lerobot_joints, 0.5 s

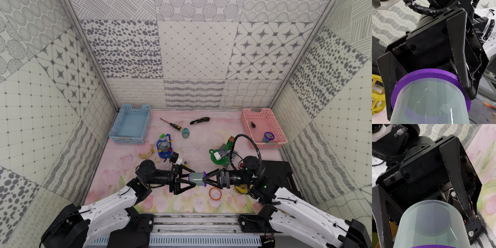R joints 42 49 27 10 -47 51, 126 -28 241, 1 99 -15, 48 -13 -87, 63. L joints -40 56 17 40 53 -30, 126 29 238, -5 -100 3, -86 6 50, 70. Camera -112 59 886, 63 0 -77, 1 -100 1
{"right_j1.pos": 42.1, "right_j2.pos": 48.8, "right_j3.pos": 26.8, "right_j4.pos": 9.6, "right_j5.pos": -47.4, "right_j6.pos": 50.8, "right_grip.pos": 66, "left_j1.pos": -40.1, "left_j2.pos": 55.9, "left_j3.pos": 17.1, "left_j4.pos": 39.5, "left_j5.pos": 52.5, "left_j6.pos": -29.6, "left_grip.pos": 73}

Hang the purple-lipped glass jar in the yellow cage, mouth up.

{"right_j1.pos": 41.3, "right_j2.pos": 48.3, "right_j3.pos": 26.8, "right_j4.pos": 9.5, "right_j5.pos": -48.4, "right_j6.pos": 50.5, "right_grip.pos": 60, "left_j1.pos": -28.1, "left_j2.pos": 47.8, "left_j3.pos": 14.9, "left_j4.pos": 29.6, "left_j5.pos": 64.2, "left_j6.pos": -29.3, "left_grip.pos": 74}
